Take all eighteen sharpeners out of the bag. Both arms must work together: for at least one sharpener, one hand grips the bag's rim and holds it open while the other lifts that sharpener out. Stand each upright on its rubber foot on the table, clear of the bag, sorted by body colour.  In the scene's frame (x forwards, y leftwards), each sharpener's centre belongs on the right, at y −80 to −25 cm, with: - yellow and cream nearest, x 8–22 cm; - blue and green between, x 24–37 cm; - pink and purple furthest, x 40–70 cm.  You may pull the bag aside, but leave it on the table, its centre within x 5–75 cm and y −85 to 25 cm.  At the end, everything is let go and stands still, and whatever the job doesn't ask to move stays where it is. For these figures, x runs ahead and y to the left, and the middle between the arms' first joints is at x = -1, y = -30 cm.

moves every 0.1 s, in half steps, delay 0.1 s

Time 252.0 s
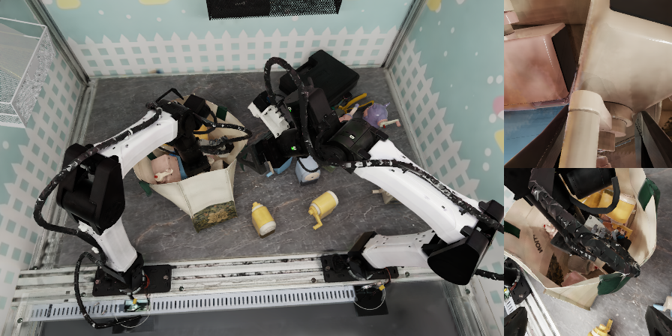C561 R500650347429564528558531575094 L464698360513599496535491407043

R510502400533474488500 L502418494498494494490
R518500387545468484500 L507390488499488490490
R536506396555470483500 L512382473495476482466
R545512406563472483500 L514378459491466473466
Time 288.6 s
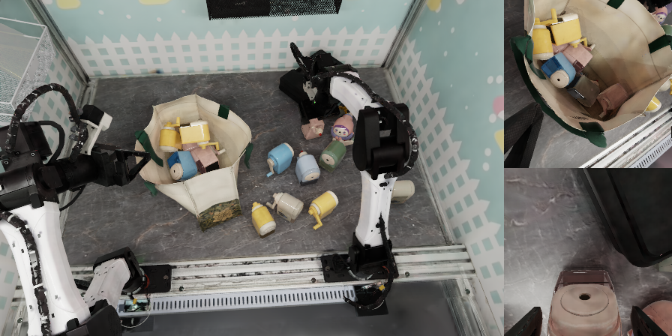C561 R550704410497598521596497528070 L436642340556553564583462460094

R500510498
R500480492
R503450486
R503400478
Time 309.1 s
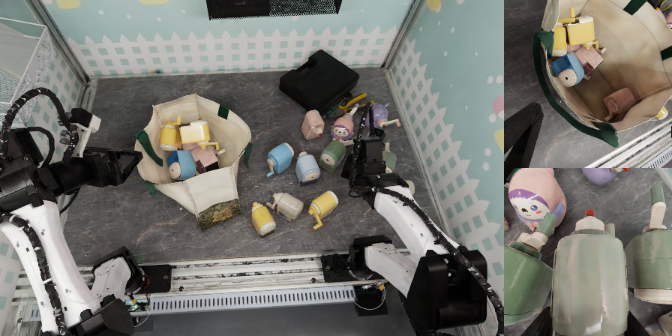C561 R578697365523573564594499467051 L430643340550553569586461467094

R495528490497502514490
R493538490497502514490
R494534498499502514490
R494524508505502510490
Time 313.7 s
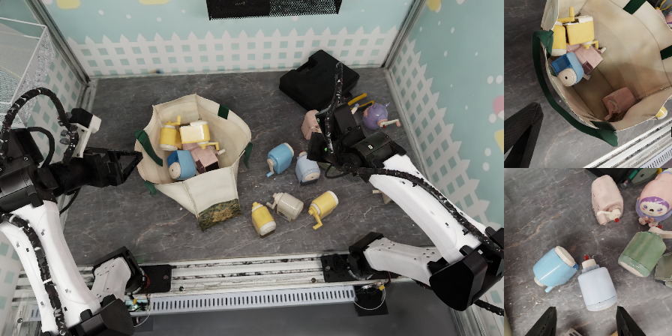C561 R540669363487580559598519496045 L430643340550553568586461467094

R359448520497470520492
R360448524499472520491
R358446528501474520495
R354452532501476522500
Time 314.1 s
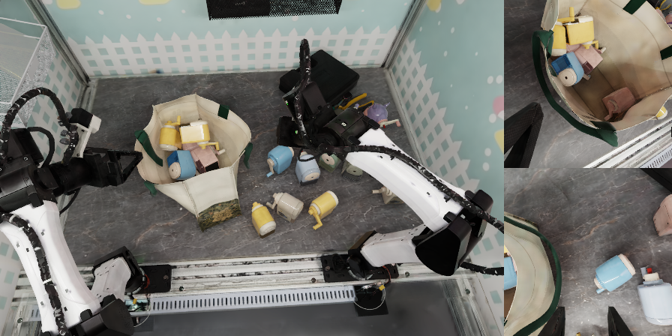C561 R517659367471578556595528512032 L430643340550553568586461467094

R350458534499478522500
R344478533495480522500
R342492533491484522500
R342518527485486521500
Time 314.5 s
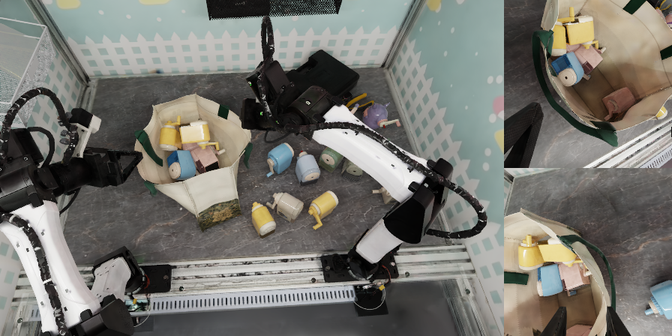C561 R496652373459574553591536521031 L430643340550553568586461467094

R342534523481488521500
R351556522479490519500
R357570520477492519500
R391568518481494513500
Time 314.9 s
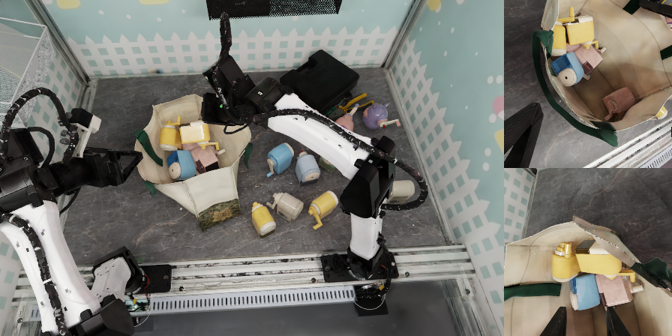C561 R469657378449573545586546523031 L430643340550553568586461467094

R419558516485496511500
R456532508492496508500
R474510505496498508500
R484500501498496506500
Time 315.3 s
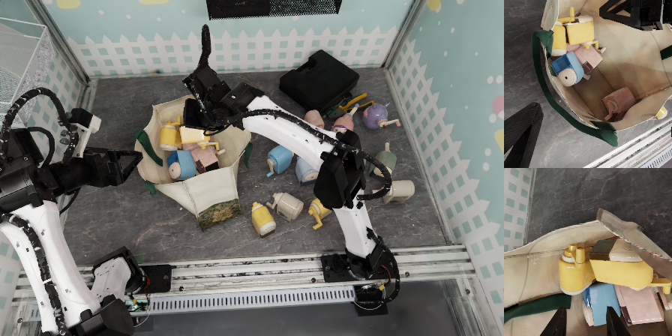C561 R458666381446575539584550520031 L430643340550553568586461467094

R486502499498496506500
R488508499
R488510499
R492512500
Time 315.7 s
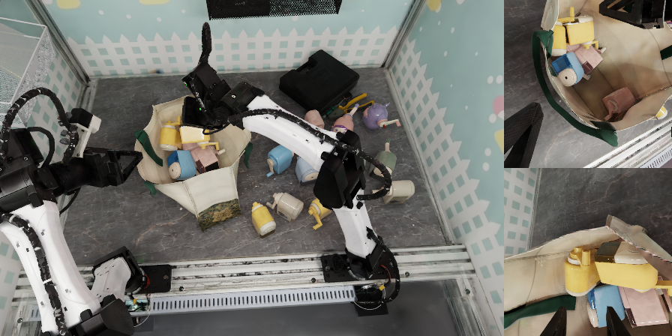C561 R457665381445573540583552521031 L430643340550553568586461467094

R494512500
R498510500
R500506502
hold
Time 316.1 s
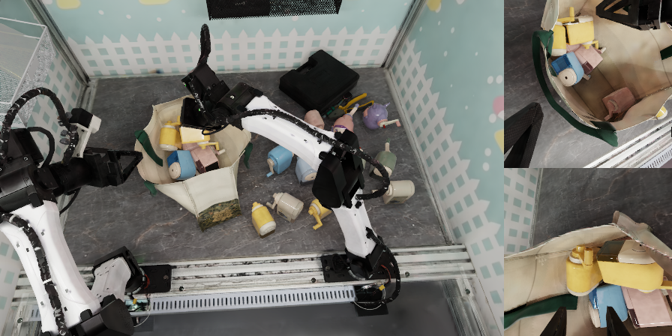C561 R456666381444573538582552521031 L430643340550553568586461467094

R502504502
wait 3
R504510506499496512509
R503518510501492524509
R501526514500488536510
R497494526505488548505
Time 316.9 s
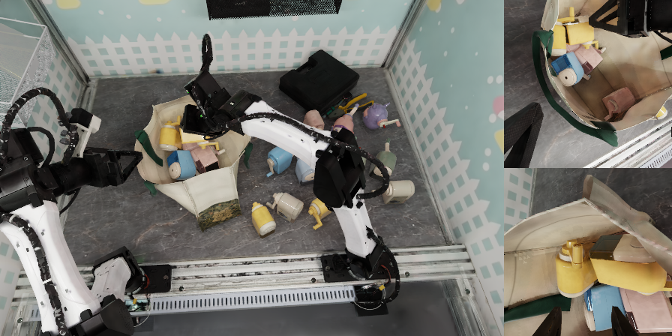C561 R456675381442574534581554521040 L430643340550553568586461467094

R466466532509490549500
R444482527506490538500
R435498518503490524500
R437520519501494514500
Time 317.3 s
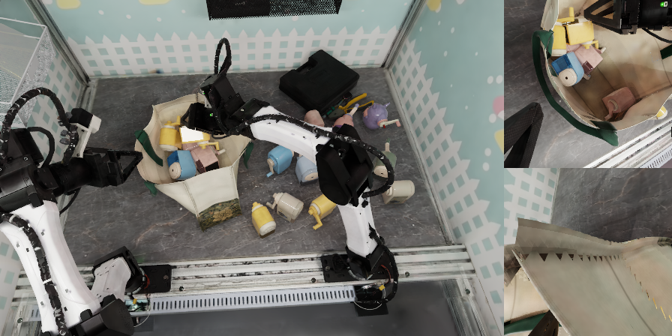C561 R454676387428561534569568525043 L430643340550553568586461467094

R449518515500496508500
R461522512
R478526505
R488530497496498496500
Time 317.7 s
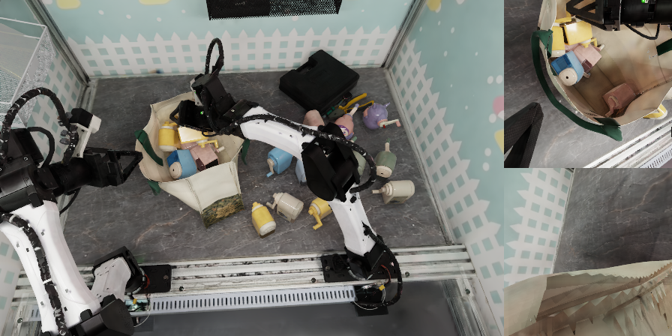C561 R446676390424555535564572527043 L430643340550553568586461467094

R494532492494498494460
R497532490494498494460
R497532490494498494477
R497532490494498494500
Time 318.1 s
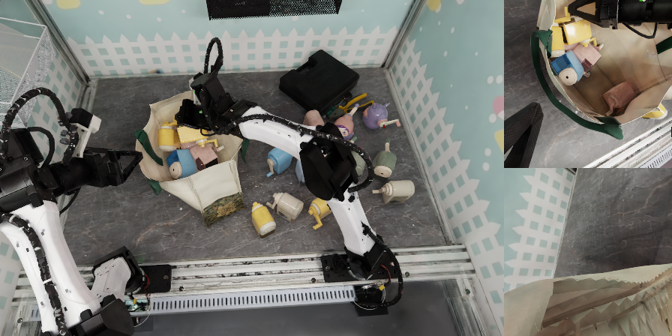C561 R445676391423554535564572528000 L430643340550553568586461467094

R499530490494498494500
R499528490494498494500
R499526490494498494500
R499526490494498494500
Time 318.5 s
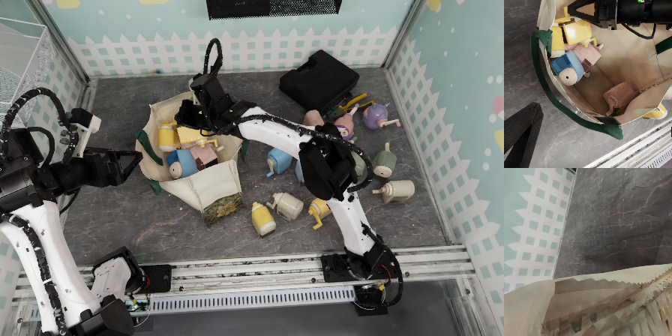C561 R445676391424554535564572528000 L430643340550553568586461467094

R501526490494498494500
R501524488494498494500
R501524488494498494500
R501522488494498496500
R501522488494498496500
R501520488494498496500
R501520488494498496500
R501520488494498496500
R501520488494498496500
R501518490494498496500
R501518490494498496500
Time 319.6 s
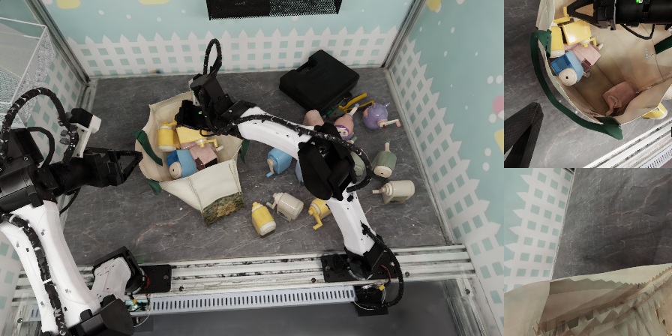C561 R445677391424555535564572527000 L430643340550553568586461467094

R501516490496498498500
R501510490
R498500492
R500488500
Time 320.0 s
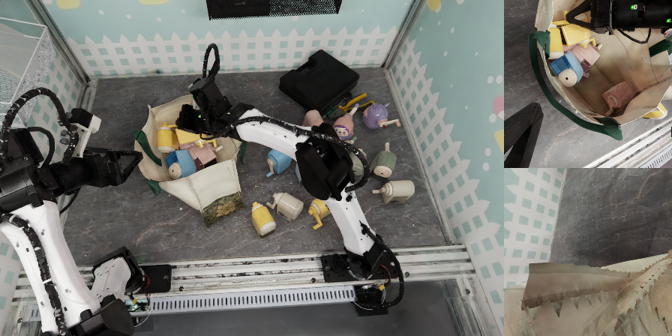C561 R445681390426558533566570526000 L430643340550553568586461467094

R500484502
R500484502
R500484502
R500484502
R500484502
R500484502
R500486502
R516468493504502502514
R531452486508504502512
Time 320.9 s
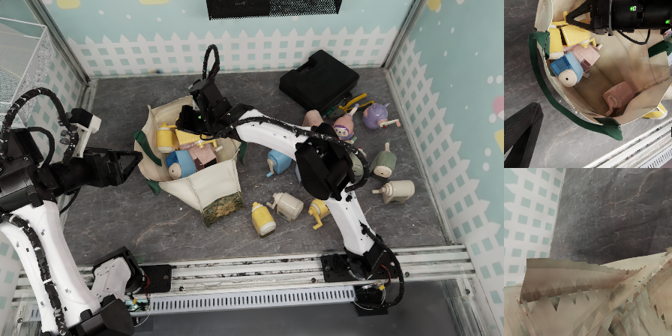C561 R445681389425558533566571526001 L430643340550553568586461467094

R533452482518512505521
R527450487532520508512
R516456497547532513519
R510460505557540517513
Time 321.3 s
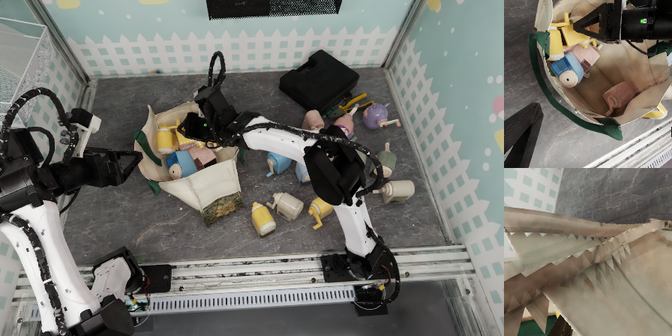C561 R450682384427557537567569527026 L430643340550553568586461467094

R504458508561542519507
R497446512565542522500
R493430512563538524500
R495428510561534523500
